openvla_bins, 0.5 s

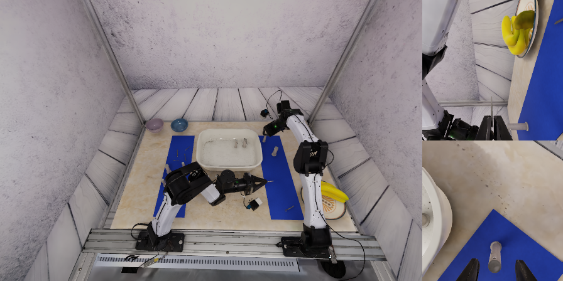R 332 -51 1057, -25 28 92, 82 -45 36, 33. L 238 189 804, 99 -11 6, 3 66 75, 2. Camera 862, -4 -65 -76

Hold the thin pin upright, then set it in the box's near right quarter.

130 136 136 128 126 125 98 128 128 128 128 128 128 0
